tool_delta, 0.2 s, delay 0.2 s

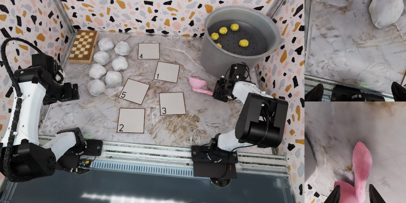R 325 790 462, -7 89 45, -32 40 -86, 40. L -365 674 362, -5 97 24, 98 0 19, 91. Camera 844, 0 89 46, 100 0 0

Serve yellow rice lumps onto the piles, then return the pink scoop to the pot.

R499503529499500501501 L500500500500500500501
